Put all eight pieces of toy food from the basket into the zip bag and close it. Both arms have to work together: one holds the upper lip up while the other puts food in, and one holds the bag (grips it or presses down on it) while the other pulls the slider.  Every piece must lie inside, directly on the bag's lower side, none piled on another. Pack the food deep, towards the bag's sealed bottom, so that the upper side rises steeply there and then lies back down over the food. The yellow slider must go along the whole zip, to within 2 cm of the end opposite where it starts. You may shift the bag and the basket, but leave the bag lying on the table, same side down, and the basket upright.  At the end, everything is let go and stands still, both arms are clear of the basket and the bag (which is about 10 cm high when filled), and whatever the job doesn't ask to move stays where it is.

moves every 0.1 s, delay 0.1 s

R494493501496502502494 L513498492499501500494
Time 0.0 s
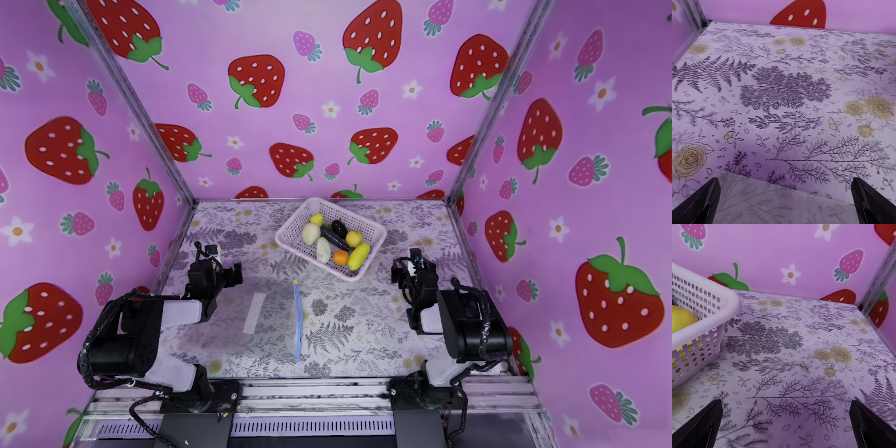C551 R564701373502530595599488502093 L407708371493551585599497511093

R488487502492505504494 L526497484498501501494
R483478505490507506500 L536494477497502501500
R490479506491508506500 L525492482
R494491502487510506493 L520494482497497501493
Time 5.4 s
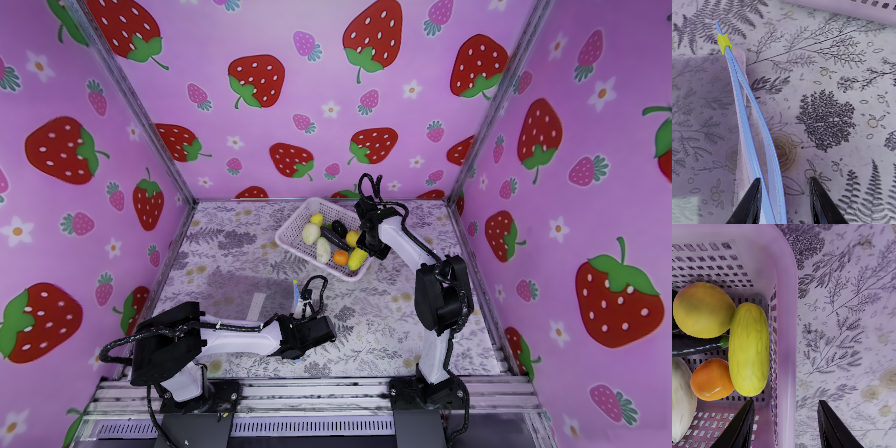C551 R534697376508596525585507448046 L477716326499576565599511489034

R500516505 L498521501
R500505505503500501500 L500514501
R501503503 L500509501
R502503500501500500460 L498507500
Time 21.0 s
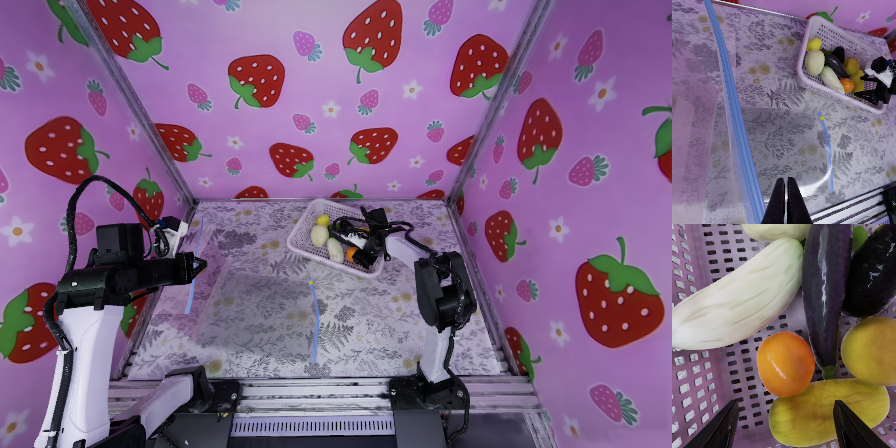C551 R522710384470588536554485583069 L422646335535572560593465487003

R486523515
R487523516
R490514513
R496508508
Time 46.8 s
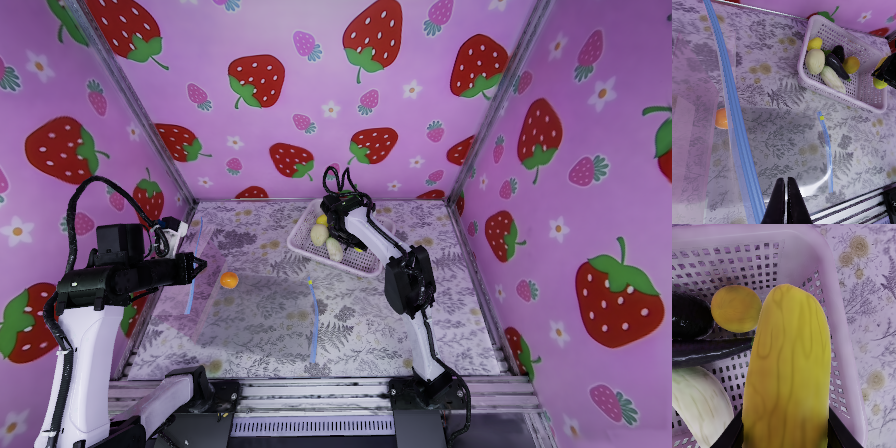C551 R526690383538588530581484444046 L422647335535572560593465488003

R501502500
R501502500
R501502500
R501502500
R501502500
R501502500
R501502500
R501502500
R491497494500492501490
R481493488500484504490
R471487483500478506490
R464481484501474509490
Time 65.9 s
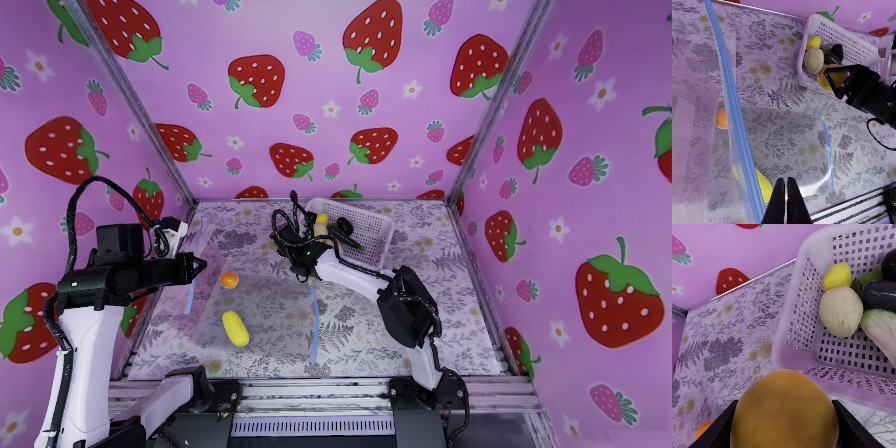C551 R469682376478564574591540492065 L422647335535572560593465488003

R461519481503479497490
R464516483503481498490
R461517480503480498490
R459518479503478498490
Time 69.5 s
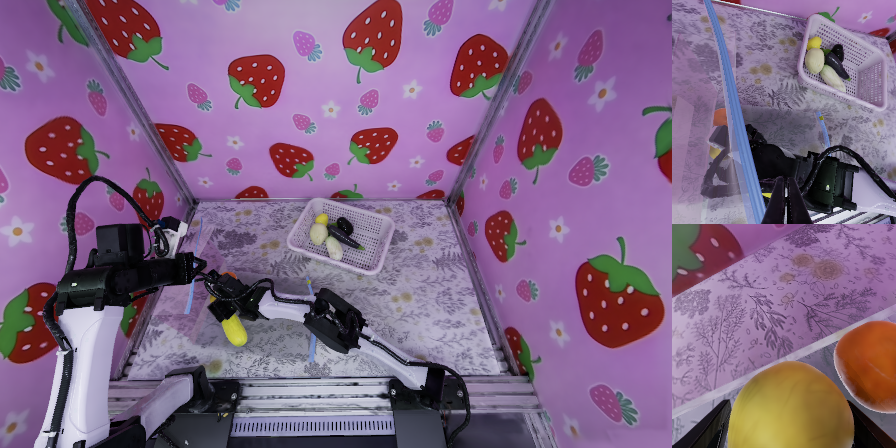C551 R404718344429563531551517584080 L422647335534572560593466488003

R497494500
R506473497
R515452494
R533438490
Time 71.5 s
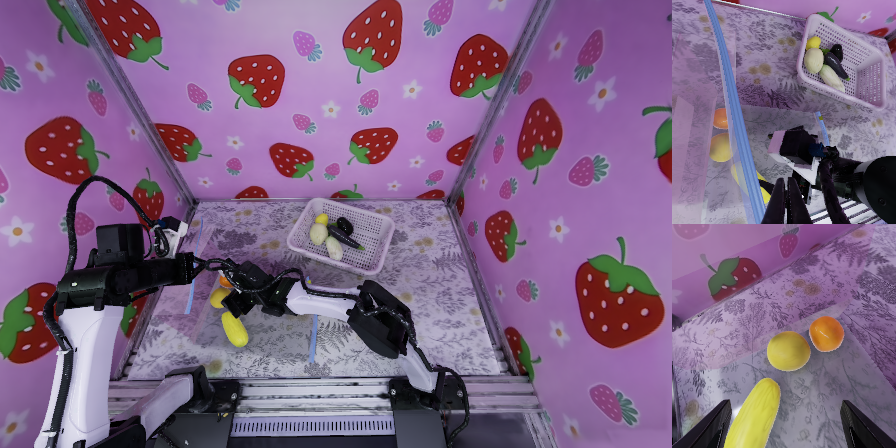C551 R425690337426561529549518585080 L422646335535572560593465488003

R501505500
R500504500
R500503500
R500502500
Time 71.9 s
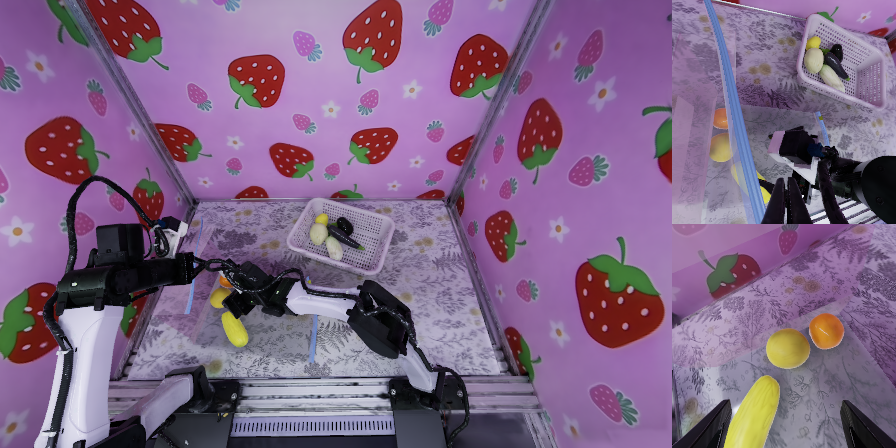C551 R426691337427561529549518585080 L422647335535572560593465488003

R499503500
R499502500
R499502500
R502503504500500499500
R508503515501501496500
R519504532502502493500
R532503551502503489500
R544500567503504487500
R555499574502503484500
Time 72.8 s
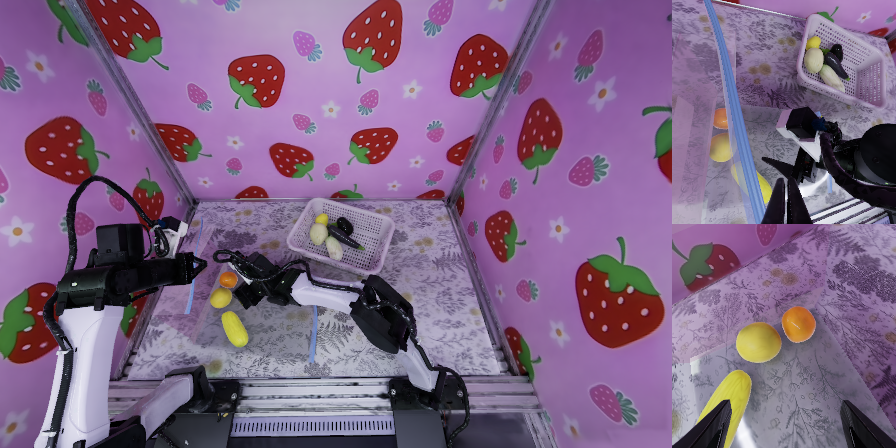C551 R435691352434567535555511583080 L422647335535572560593465488003

R568504573500502481500
R580510567497500478500
R592513560494499476500
R600513551490497477500
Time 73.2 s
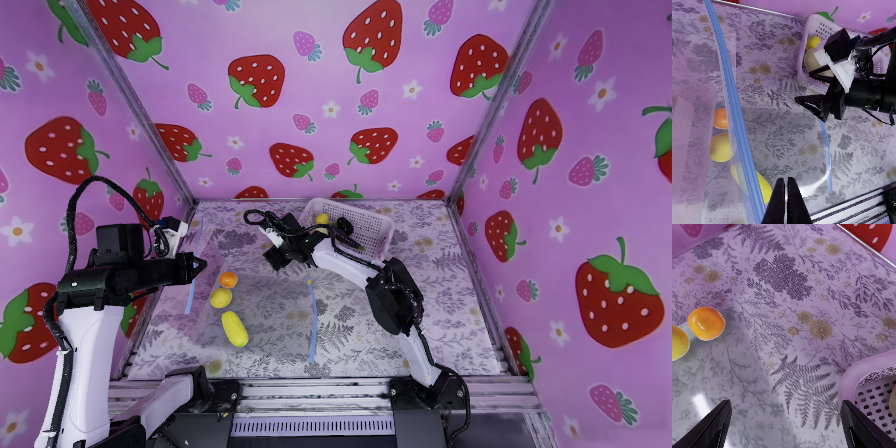C551 R457688376447574542562500578080 L422647335535572560593465488003

R603511539488496479500
R603509526486495481500
R598508512484495484500
R589506502483494487500
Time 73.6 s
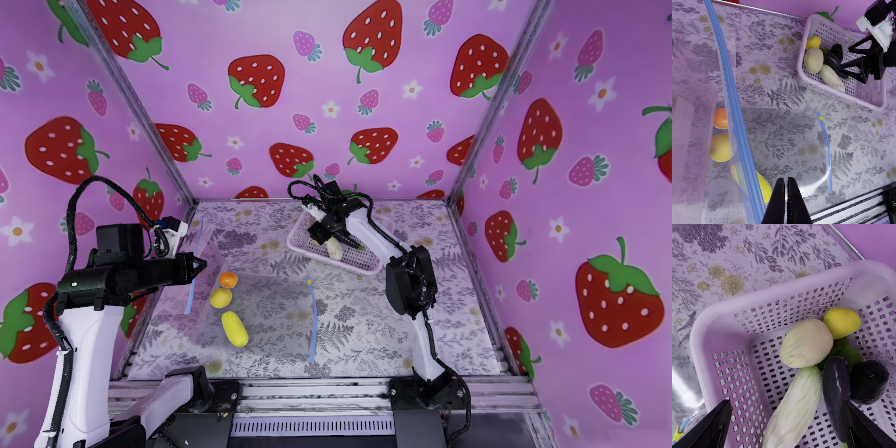C551 R497686396467586539565491575080 L422647335535572560593465488003

R577506493483494490500
R562506487484494493500
R545507484485494496500
R526508484487494498500
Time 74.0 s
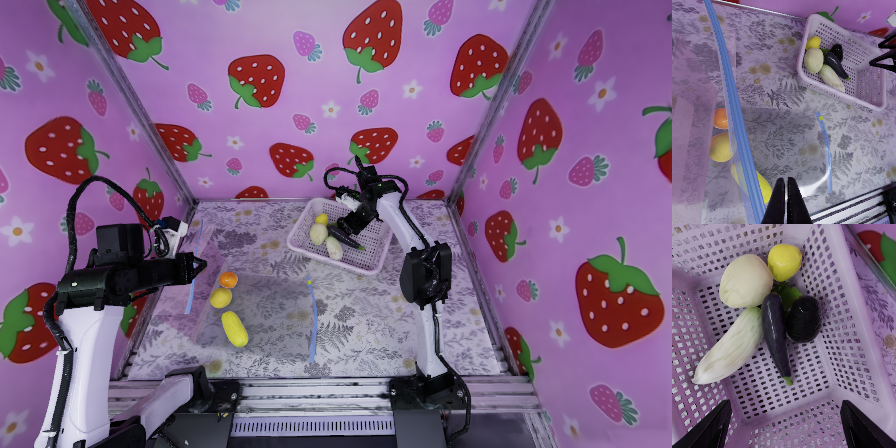C551 R522684398476592530565492576080 L422647335535572560593465488003

R509509486490495500500
R498511487491495501500
R495510490493497502500
R494509492494498502500
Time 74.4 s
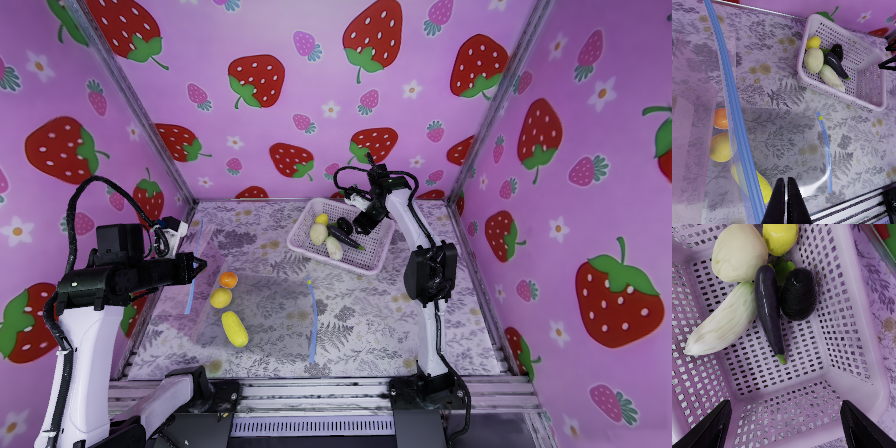C551 R526684396476594526563494578080 L422647335535572560593465488003

R494509494494498502500
R495509494494498502500
R495508495495499502500
R497505496497499501500
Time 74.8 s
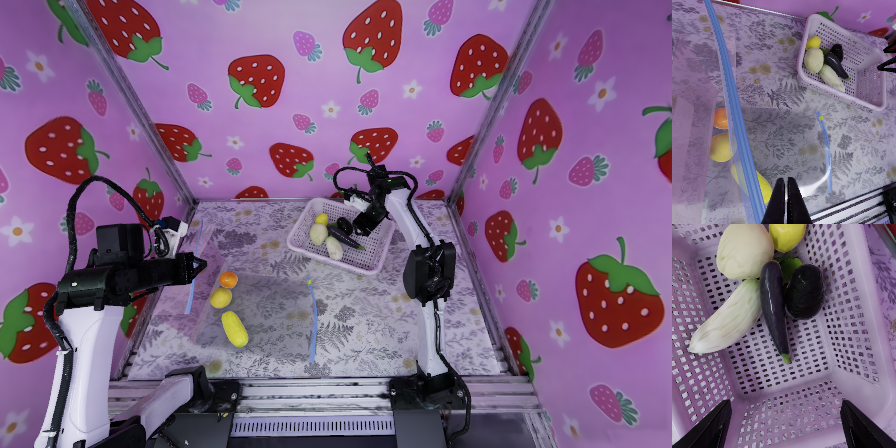C551 R525685396475594523562497578080 L422647335535572560593465488003

R498500497
hold
hold
hold
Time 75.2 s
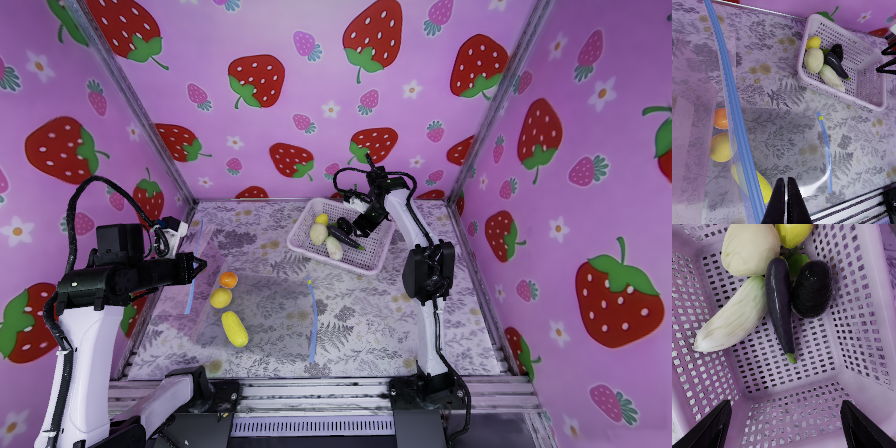C551 R525686395474594521562500579080 L422647335535572560593465488003

hold
R496509503500500500492
R494520505501500500492
R491529508501500500487
R490537509500500500491
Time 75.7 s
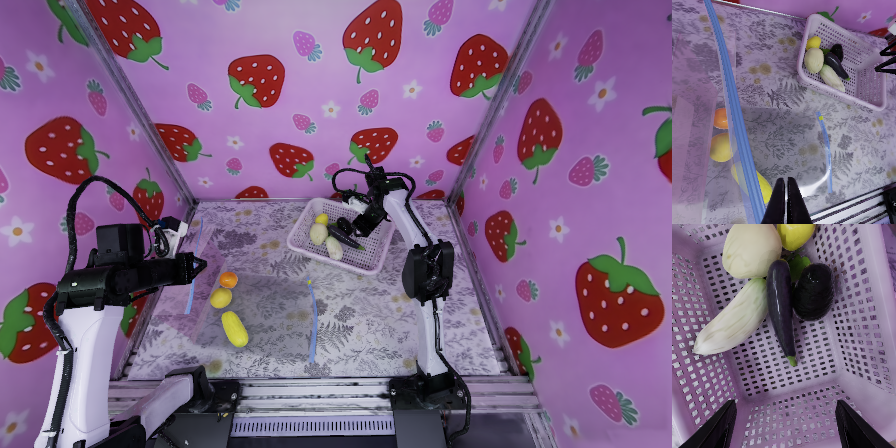C551 R524688395474594520561500579071 L422647335535572560593465488003

R490536512501500500488
R491537513502500500492
R491538512501501500492
R491537512501501500495
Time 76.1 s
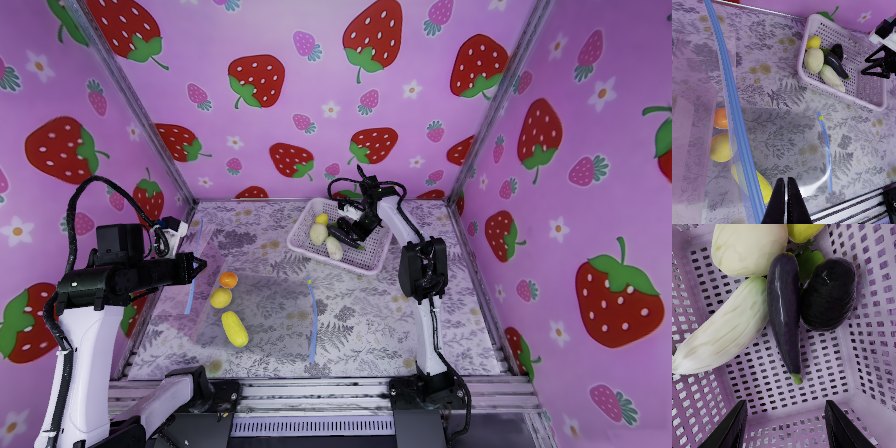C551 R520698396474595519559500581056 L422647335535572560593465488003

R491537513502501500493
R491537512501502500495
R492538511
R492538511
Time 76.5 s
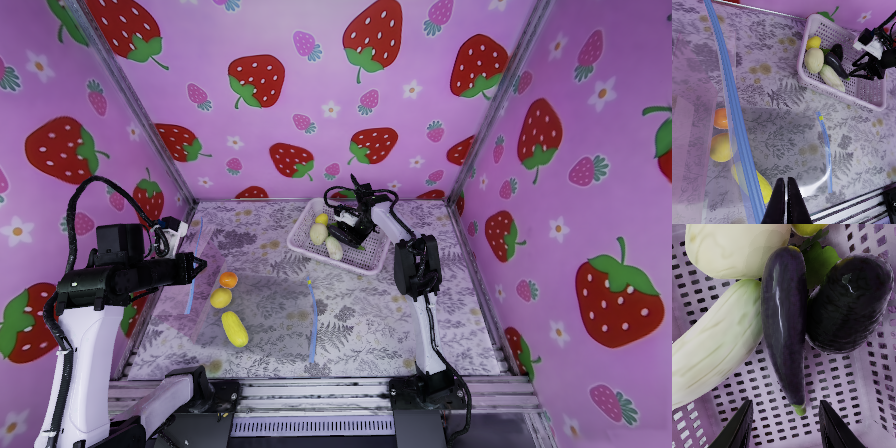C551 R517710399473594519558500581048 L422647335535572560593465488003

R492538510
R492538510
R495528508501503500500
R499518505501503500500
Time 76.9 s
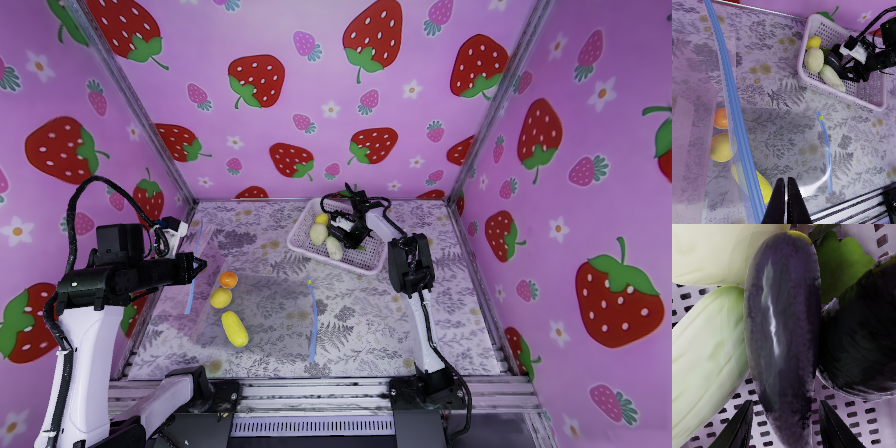C551 R513720402473594519558500582048 L422647335535572560593465488003

R502509503501503500500
R503505503501503500500
R503505502501503499460
R503505501500503499460
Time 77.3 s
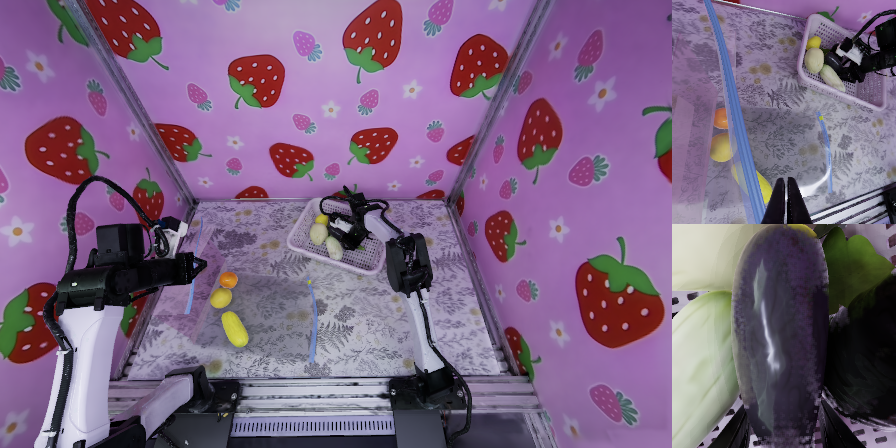C551 R513721402473594520558500581032 L422647335535572560593465488003

R504504500500502499468
R504504499500502499471
R504503499500502499471
R503503499499502499471
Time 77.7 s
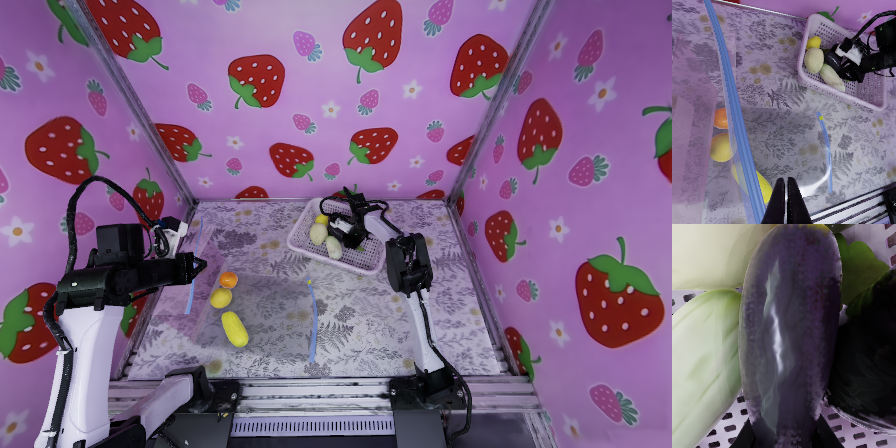C551 R513721403472594521559499581030 L422647335535572560593465488003

R506487497
R508471495
R509454493497504499490
R510437492497506499490
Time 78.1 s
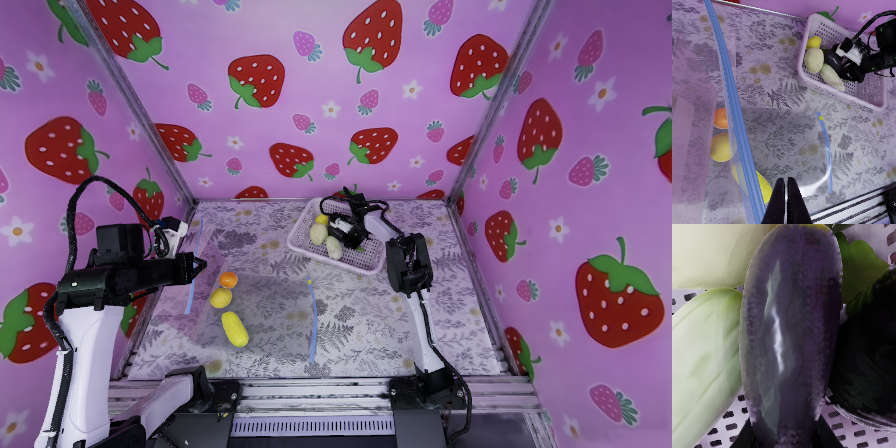C551 R514720401474595518560501580029 L422647335535572560593465488003

R509419495497511500490
R507429498500509501490
R507425495498512501490
R508449490496508500490
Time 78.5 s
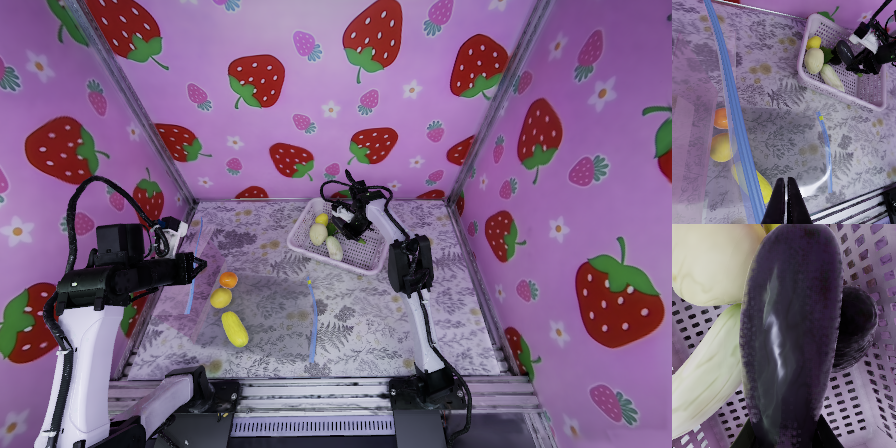C551 R515704402476595519568503573029 L422647335535572560593465488003

R507464492497505500490
R506489490496502499490
R506499490495500498490
R504498495
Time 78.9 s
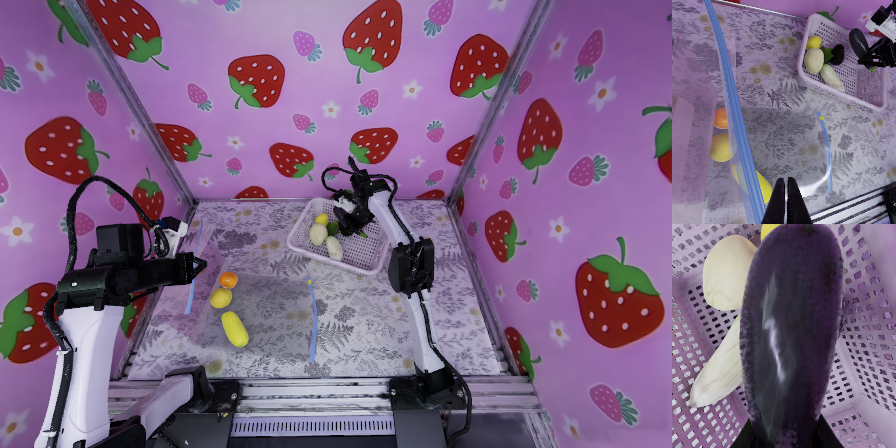C551 R516695401476595519572504569029 L422647335535572560593465488003

R504497497
R502496501
R501495503
R500496503
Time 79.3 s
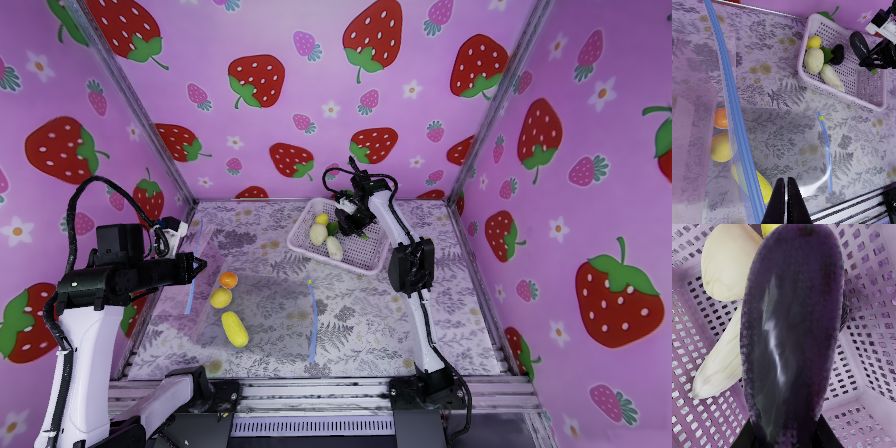C551 R517695400477596517572505569029 L422647335535572560593465488003

hold
hold
hold
R490497489500503500490
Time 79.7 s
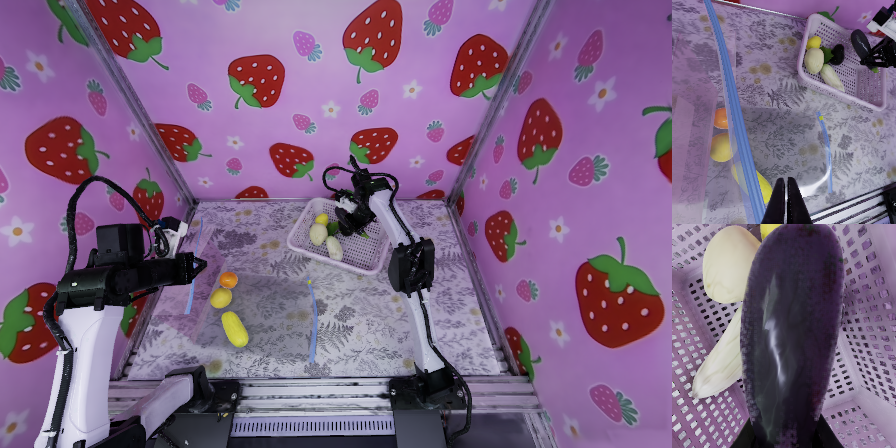C551 R517694400477596517572504570029 L422647335535572560593465488003

R481493478499506500490
R474488468499509499490
R474475476504508501490
R472466479507509502490
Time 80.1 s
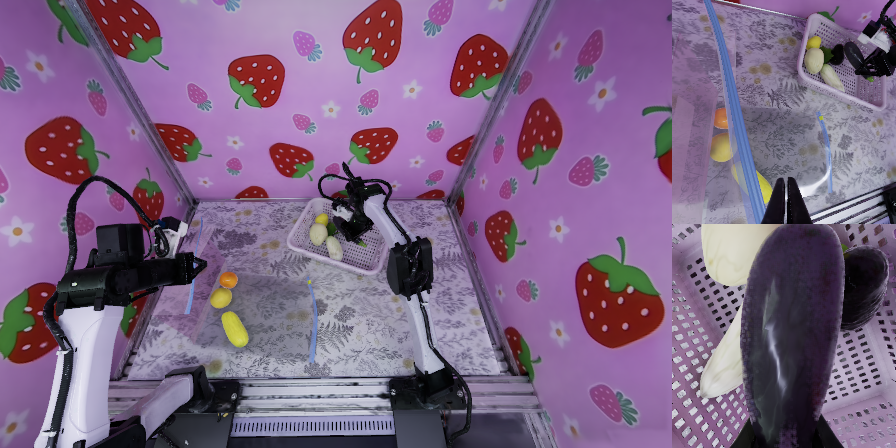C551 R511698391481598511574507567029 L422647335535572560593465488003

R475467479507512502490
R475472473504514501490
R481478478503512501490
R477480476503511501490
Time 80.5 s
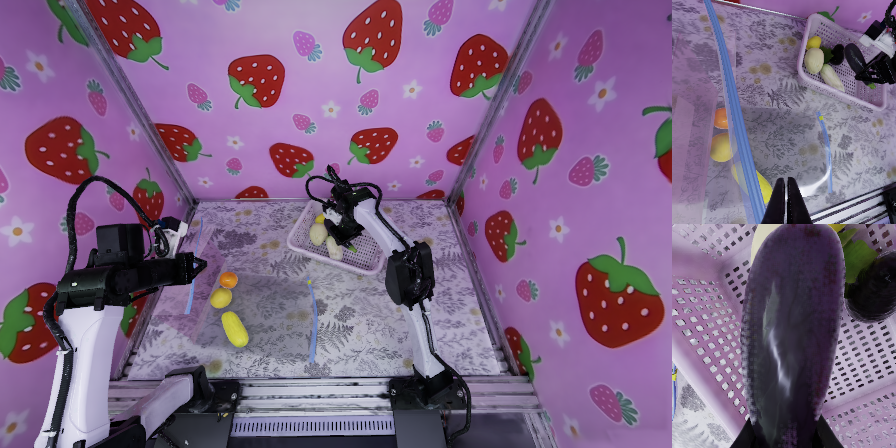C551 R503693383483597514579505562029 L422647335535572560593465488003

R478483473503513501490
R476483468503514501490
R480482475504512502490
R478484476504512502490
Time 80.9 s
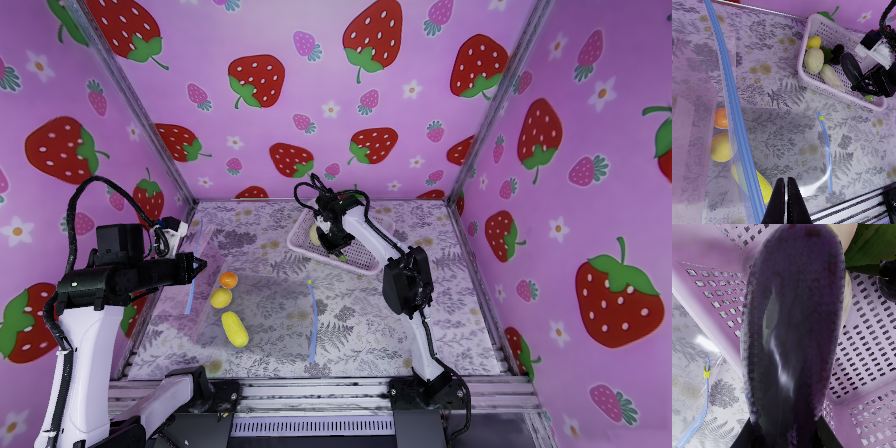C551 R496692373486598514583504556029 L422647335535572560593465488003

R479489475504514502490
R477493470503515501490
R482492475503512502490
R480493476504512503490
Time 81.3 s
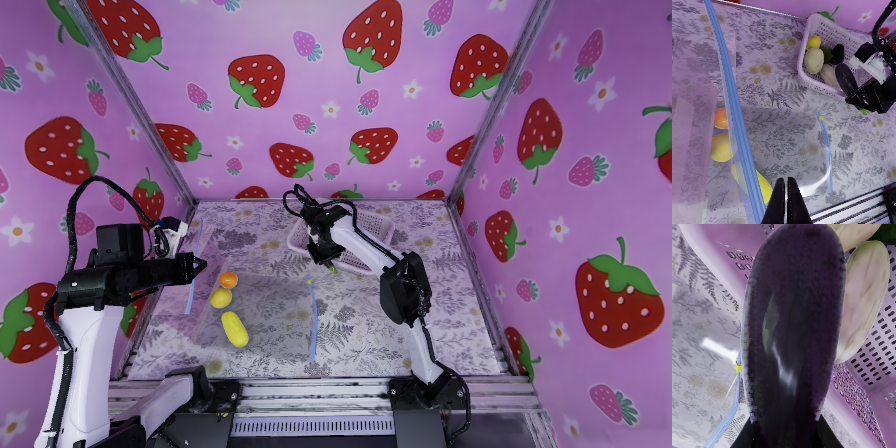C551 R489694364489598514587503549029 L422647335535572560593465488003

R481497475504514503490
R479500472504515502490
R482497478504512502490
R480498477504512503490
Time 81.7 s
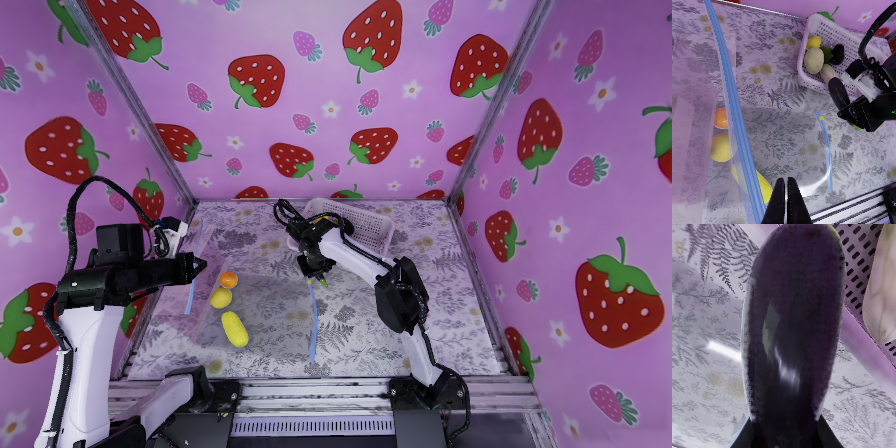C551 R483697354492599514591501541029 L422647335535572560593465488003

R482501477504513503490
R481505472504515502490
R484501478504512502490
R481500477504512503490
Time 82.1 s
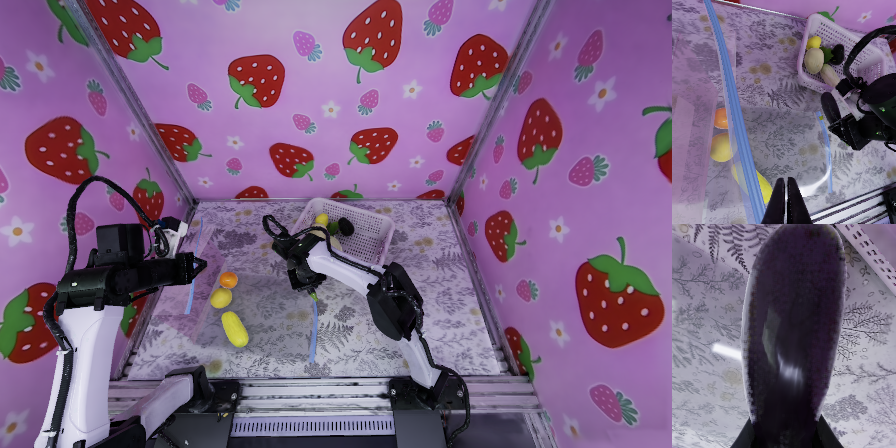C551 R477701345495599514594500534029 L422647335535572560593465488003

R481504477504513502490
R481510472503515501490
R485510477502512500490
R484515476501512500490
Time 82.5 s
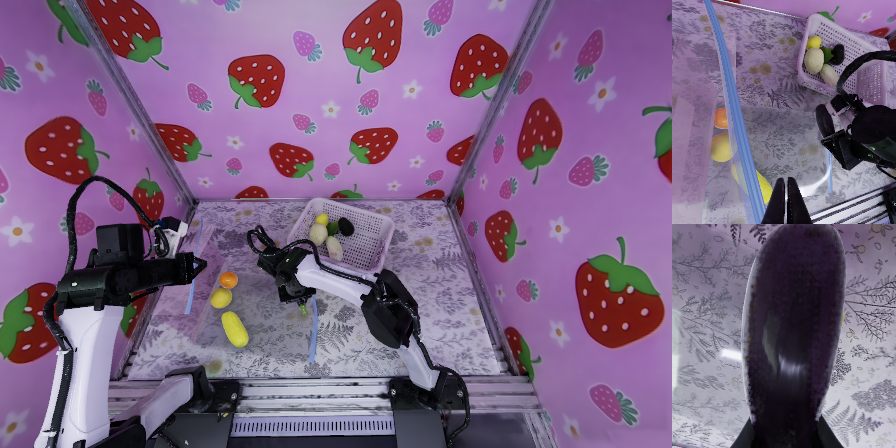C551 R470702337494598516596502526029 L422647335535572560593465488003

R485520476501513499490
R482522472501514498490
R485517477501512498490
R481521483501511499490
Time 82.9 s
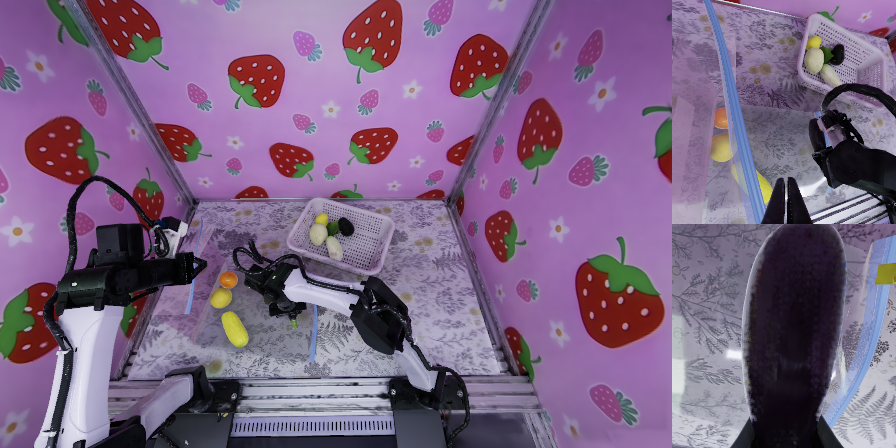C551 R465709328498599515598499519029 L422647335535572560593465488003

R477522492502511500490
R476524496503511501490
R482525500503508501490
R488523500503505501490
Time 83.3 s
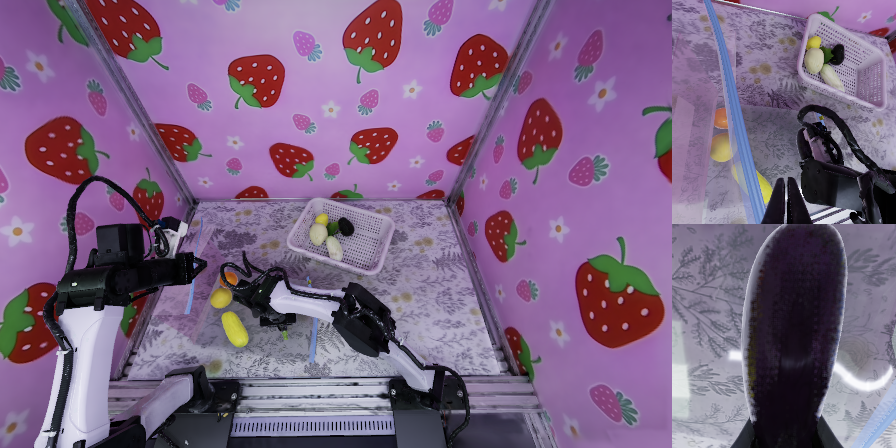C551 R459718325500599514599498511029 L422647335535572560593465488003

R492516503503504502490
R494512505504504502490
R497509503503503501490
R500508502503503500490
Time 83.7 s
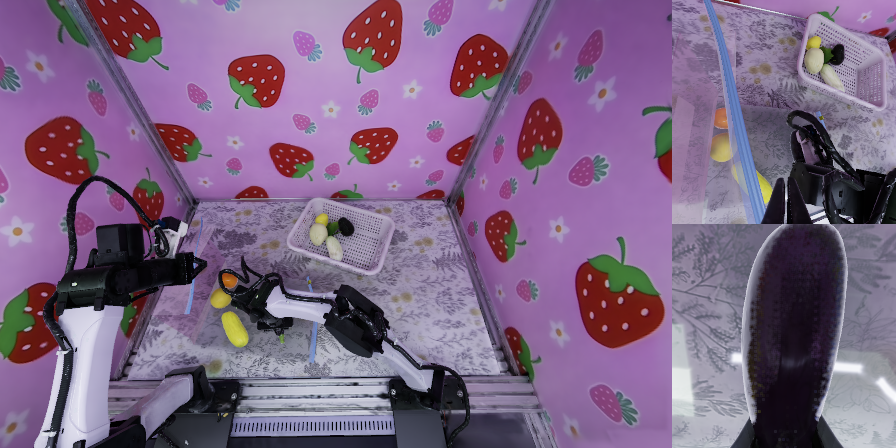C551 R457721326498599515600500510029 L422647335535572560593465488003

R502507501502503499490
R503506501502502498490
R504505500502502498517
R504505500502502498517
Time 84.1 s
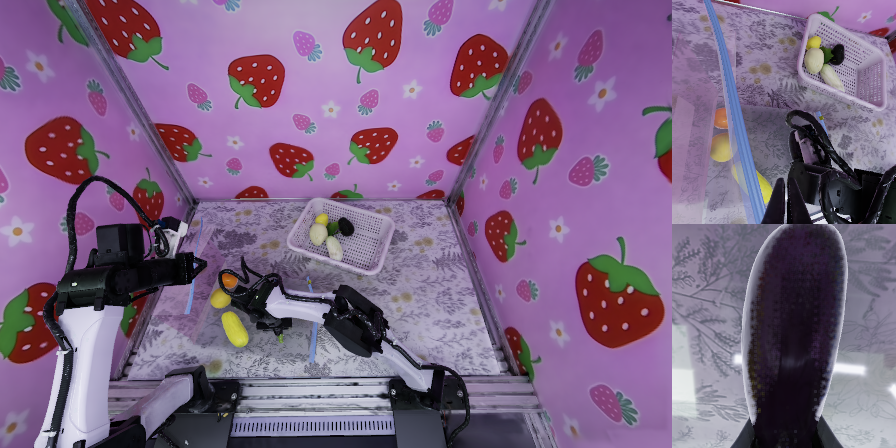C551 R456722326498599515600501510030 L422647335535572560593465488003

R503503501502502499515
R503503500
R503503499
R502502499
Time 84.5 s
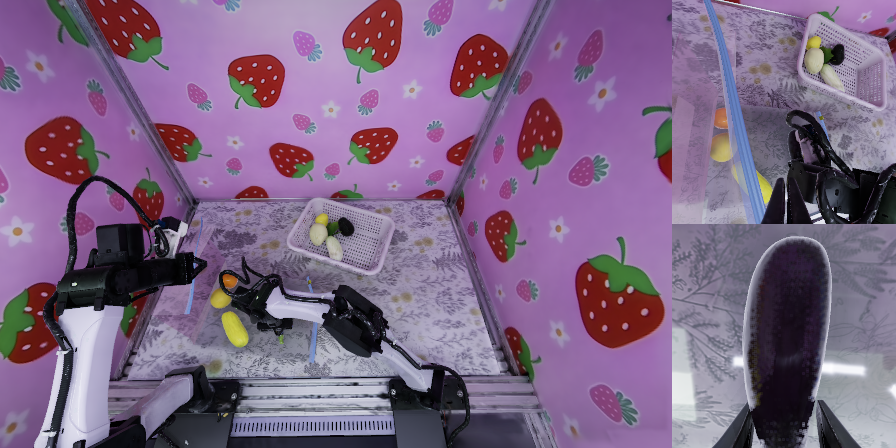C551 R457723326499599516600500508045 L422647335535572560593465488003

R500479497
R501458496
R501438495
R499421495
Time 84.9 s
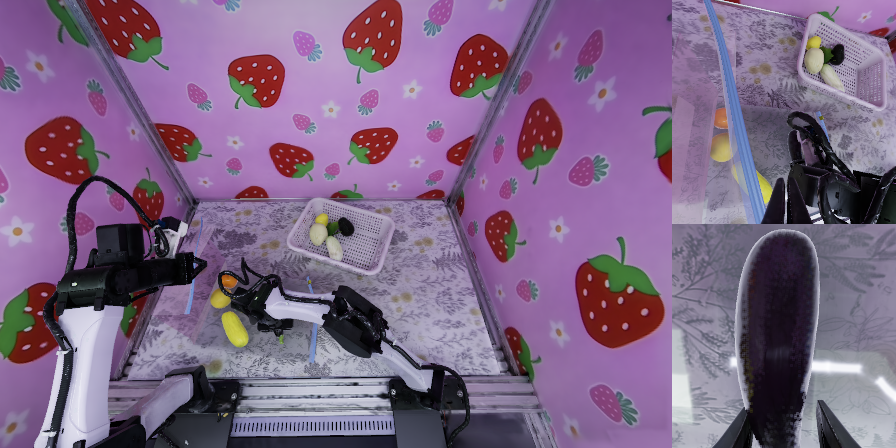C551 R457719325502599516600497508045 L422647335535572560593465488003

R501413494
R506411492
R510434493
R514459493
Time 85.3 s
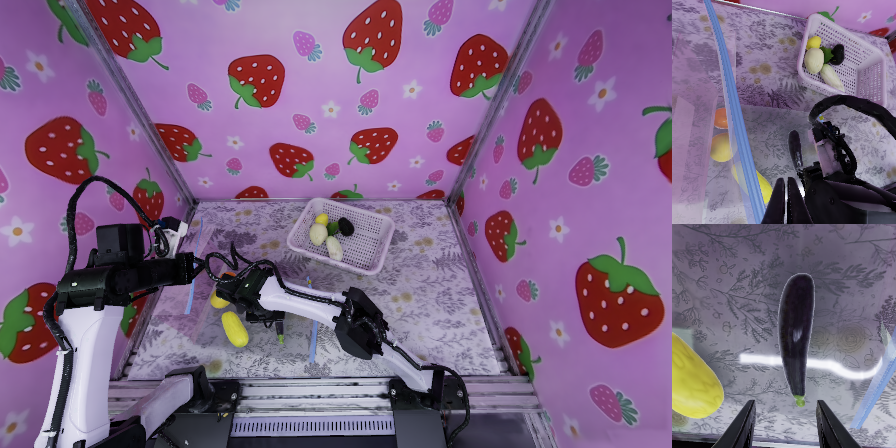C551 R454699325497598518600502508045 L422647335535572560593465488003

R515482494499500496500
R511486496
R506486498
R503486499
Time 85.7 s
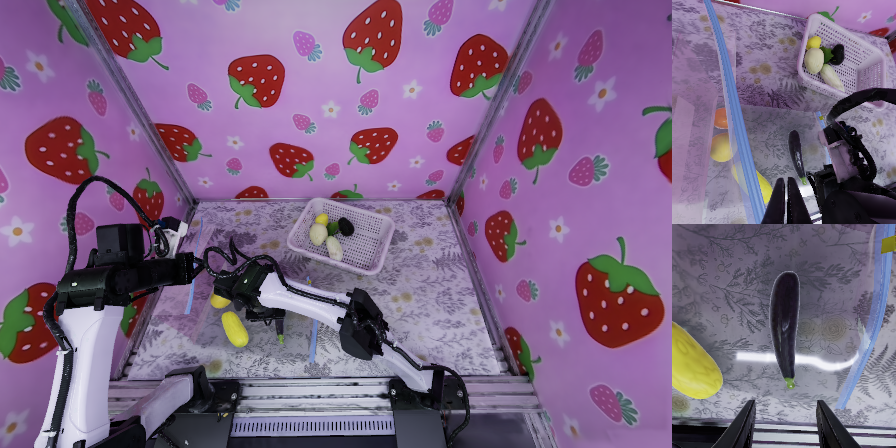C551 R457695324501599517600498508045 L422647335535572560593465488003

R501486500
R499486500
R499488500
R499491500
